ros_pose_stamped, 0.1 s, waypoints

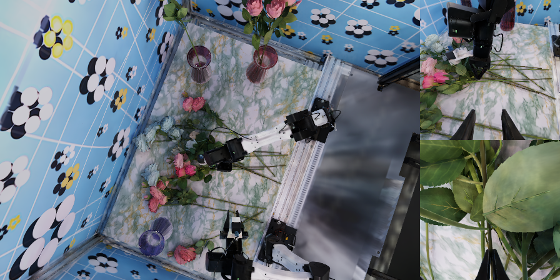R 347 69 41, 3 44 -90, 33 -85 -41, 2. L 245 216 220, 30 -83 -47, -94 -34 0, 29. Camera 405 40 1210, 2 -6 -100, -93 -36 0
right_pose: {position: {x: 0.3468, y: 0.0691, z: 0.0407}, orientation: {x: -0.960, y: -0.162, z: -0.052, w: 0.221}}
right_gripper: {position: 0.0023}
left_pose: {position: {x: 0.2451, y: 0.2155, z: 0.2202}, orientation: {x: 0.702, y: -0.491, z: 0.423, w: 0.296}}
left_gripper: {position: 0.0293}

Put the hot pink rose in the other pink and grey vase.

right_pose: {position: {x: 0.3463, y: 0.0687, z: 0.0711}, orientation: {x: -0.960, y: -0.162, z: -0.053, w: 0.220}}
right_gripper: {position: 0.0000}
left_pose: {position: {x: 0.2440, y: 0.2153, z: 0.2198}, orientation: {x: 0.705, y: -0.490, z: 0.419, w: 0.296}}
left_gripper: {position: 0.0300}
